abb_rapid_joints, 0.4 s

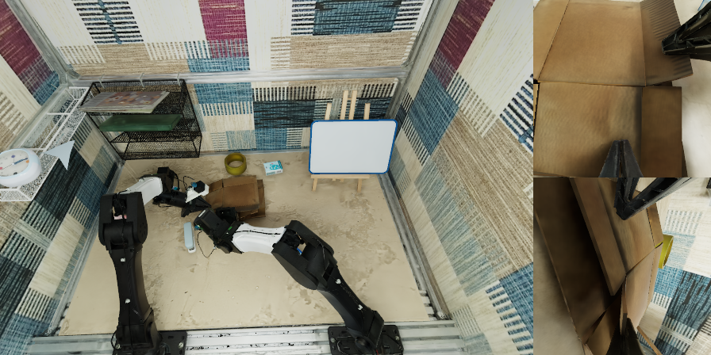R joints 57 132 93 -9 47 -57, 405 93 60, 85 -1 -52, 52 9 85, 2. L joints 3 134 98 -51 55 87, 448 188 28, 5 -82 -57, -100 -8 3, 0. Camera -108 -48 901, 62 1 -79, -2 -100 -3
T_ROB_R: MoveAbsJ [57.1,131.7,93.4,-9.0,46.6,-57.0], vmax, fine, tool0;
T_ROB_R: g_MoveTo 1.9;
T_ROB_L: MoveAbsJ [2.6,133.8,97.6,-51.4,55.2,86.9], vmax, fine, tool0;
T_ROB_L: g_MoveTo 0.0;

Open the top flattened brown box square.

T_ROB_R: MoveAbsJ [61.0,132.9,94.3,10.0,55.3,-64.0], vmax, fine, tool0;
T_ROB_R: g_MoveTo 0.0;
T_ROB_L: MoveAbsJ [4.1,133.2,98.7,-54.4,55.4,90.2], vmax, fine, tool0;
